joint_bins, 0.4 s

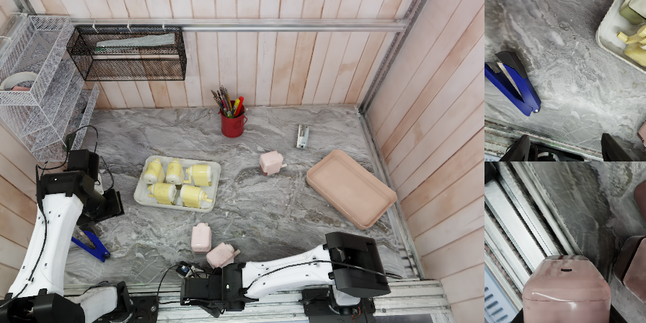R joints 90 98 63 -37 11 31, 30 57 54, 17 30 -94, 85 -53 -1, 54. L joints 5 68 65 -76 -2 -15, 217 330 168, 17 6 -98, 34 -94 0, 66. Camera -125 -12 932, 55 -3 -83, -4 -100 1

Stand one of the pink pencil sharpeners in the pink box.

129 125 143 108 130 136 36 128 128 128 128 128 128 181
